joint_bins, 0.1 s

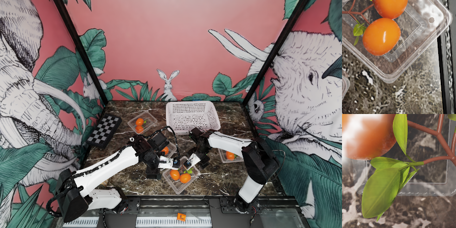R joints 37 101 62 -54 -17 -93, 202 -91 45, -21 21 -96, 78 62 -3, 80. L joints -48 73 62 -68 12 47, 129 101 159, -5 -29 -96, -99 12 1, 80. Camera -122 61 882, 64 -1 -77, 0 -100 1

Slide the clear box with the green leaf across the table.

129 127 127 128 128 130 215 128 128 128 128 128 128 216
